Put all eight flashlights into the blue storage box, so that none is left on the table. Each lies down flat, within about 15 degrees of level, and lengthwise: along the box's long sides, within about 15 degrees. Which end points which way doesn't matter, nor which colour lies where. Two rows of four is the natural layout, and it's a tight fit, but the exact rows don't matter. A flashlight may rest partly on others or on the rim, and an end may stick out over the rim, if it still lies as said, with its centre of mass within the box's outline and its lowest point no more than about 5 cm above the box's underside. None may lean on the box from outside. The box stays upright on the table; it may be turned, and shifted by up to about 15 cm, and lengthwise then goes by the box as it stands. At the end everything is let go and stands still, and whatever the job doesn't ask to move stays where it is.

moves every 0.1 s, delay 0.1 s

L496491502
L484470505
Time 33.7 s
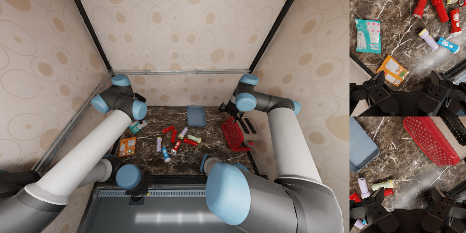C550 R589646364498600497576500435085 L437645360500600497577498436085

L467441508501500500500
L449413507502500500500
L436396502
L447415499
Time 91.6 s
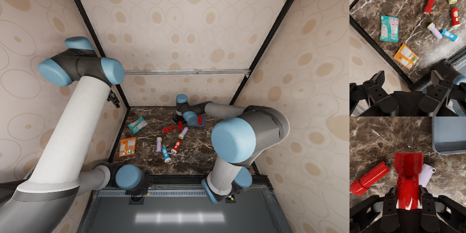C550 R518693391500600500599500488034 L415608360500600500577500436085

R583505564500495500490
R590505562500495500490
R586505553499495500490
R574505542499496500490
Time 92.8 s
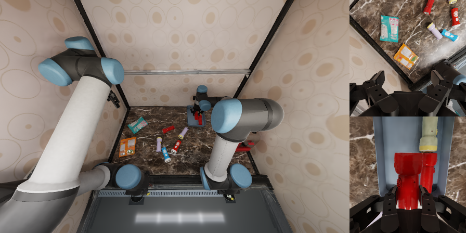C550 R552695415500600500600500495034 L415608360500600500577500436085

hold
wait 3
R499506500
R499512500
R499515500
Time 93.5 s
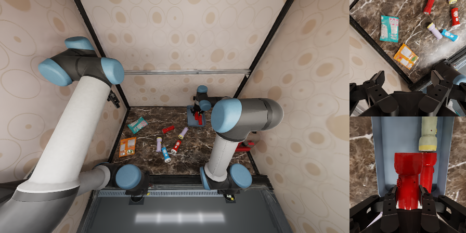C550 R553695415500600499600500495034 L415608360500600500577500436085

R499519500
R499521499
R499521499
R499522499
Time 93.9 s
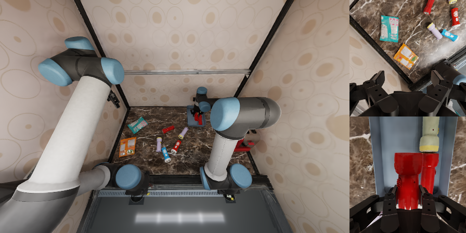C550 R553700415500600500600500495034 L415608360500600500577500436085

R499523499
R499522498
R498523498
R498524498
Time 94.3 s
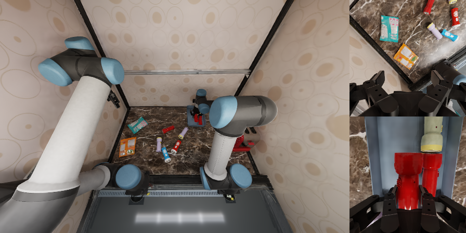C550 R552705415500600500600500495034 L415608360500600500577500436085

R498522498
R498523498
R498523498
R499521498
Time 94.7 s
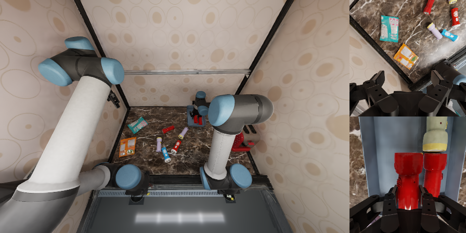C550 R552710415500600500600500495034 L415608360500600500577500436085

R502521498
R505521498
R510518497
R515515497
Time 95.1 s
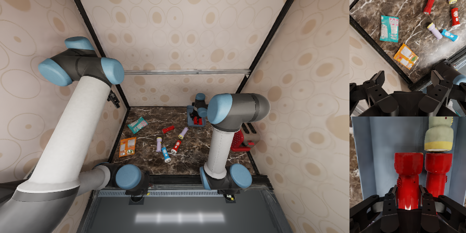C550 R553714415500600500600500495034 L415608360500600500577500436085

R516511497
R513507497
R508505498
R505503498500500500514
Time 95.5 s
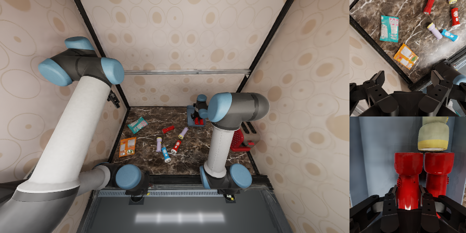C550 R556716415500600500600500495034 L415608360500600500577500436085

R502501498500500500508
R501501498500500500508
R501501498500500500508
R501495498500500500505
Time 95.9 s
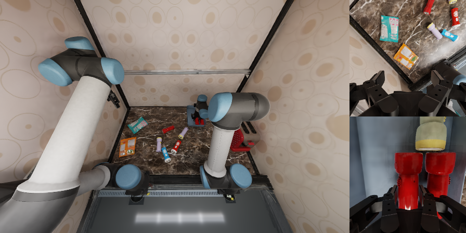C550 R557717415500600500600500495043 L415608360500600500577500436085

R500489498
R500483498
R500478499
R500475500
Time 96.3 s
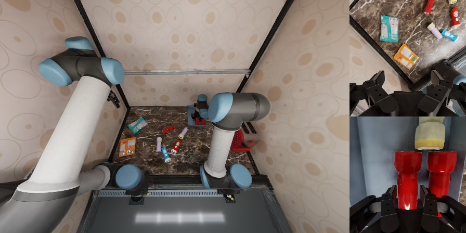C550 R557715415500600499600500495042 L415608360500600500577500436085

R500473501
R500472501
R500472501
R500478501
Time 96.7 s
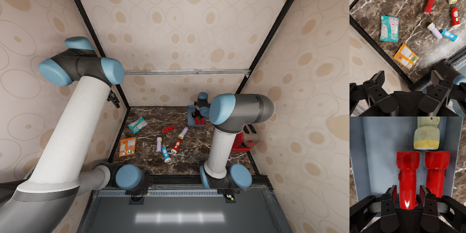C550 R557709414500600499600500495042 L415608360500600500577500436085

R500484501
R500488501501500500514
R500491501501500500514
R500493501501500500514
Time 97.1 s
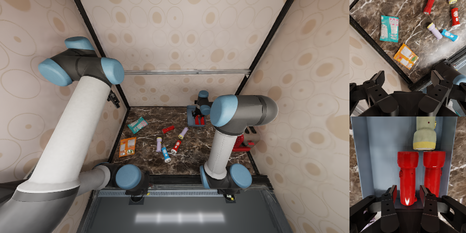C550 R557705414500600499600500495042 L415608360500600500577500436085

R500496501501500500514
R500498501
hold
hold
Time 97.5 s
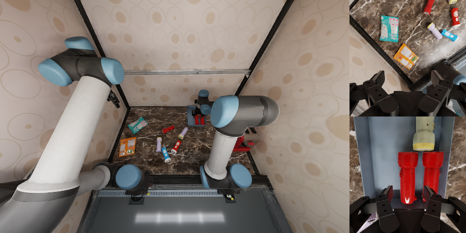C550 R557704415500600500600500495056 L415608360500600500577500436085

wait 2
R497501498
R487501491500502500500
R472501481499504500500
R455502467499507500500
R439502452499510500500
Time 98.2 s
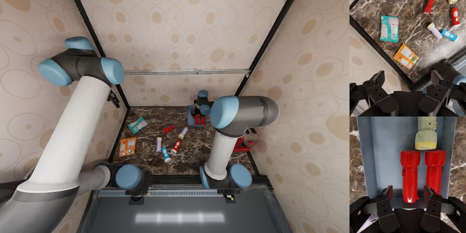C550 R553704413500600500600500493056 L415608360500600500577500436085

R427502438499513500500
R419503424500516500500
R416503412500517500500
R418504403500518500500
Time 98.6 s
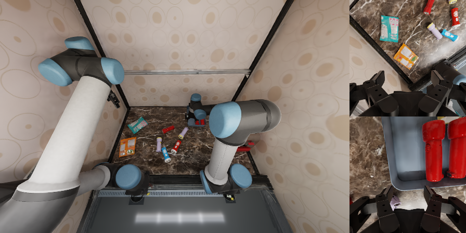C550 R535704398500600500598500482056 L415608360500600500577500436085

R423505397500519500500
R431505394499519500500
R441506396499518500500
R452506401499516500500
